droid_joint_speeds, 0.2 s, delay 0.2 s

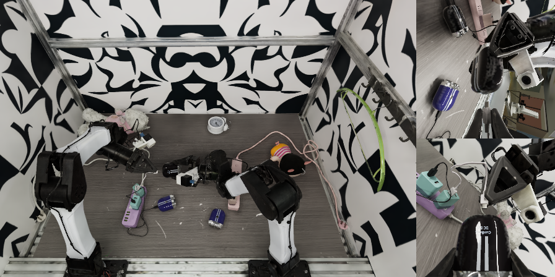R joints 34 112 48 54 -46 -58, 322 55 137, 17 98 -13, 63 -1 77, 57. L joints -3 114 88 -85 61 35, 303 133 164, -25 -87 -43, -27 -36 89, 8. Camera -132 -67 891, 63 0 -78, 0 -100 0

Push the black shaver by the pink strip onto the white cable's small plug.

[0.00, 0.00, 0.00, 0.00, 0.01, 0.00, 0.84, -0.01, 0.00, 0.00, 0.01, 0.00, -0.01, 1.00]
